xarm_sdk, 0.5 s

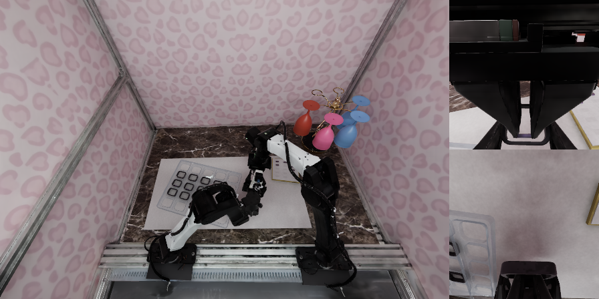R 348 -56 102, -3 11 -99, -13 -99 -11, 12. L 340 -55 95, 99 -15 -1, -15 -98 -11, 47. Camera -117 36 887, 60 6 -79, 4 -100 -5
right.set_servo_cartesian([348.3, -56.4, 101.9, -173.8, 2.5, -7.1])
right.set_gripper_position(112)
left.set_servo_cartesian([339.9, -54.6, 94.7, -96.6, -83.4, -91.8])
left.set_gripper_position(428)

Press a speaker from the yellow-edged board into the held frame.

right.set_servo_cartesian([356.7, -56.4, 83.2, -174.8, 2.9, -7.1])
right.set_gripper_position(0)
left.set_servo_cartesian([340.3, -54.2, 94.4, -97.2, -83.3, -91.2])
left.set_gripper_position(34)
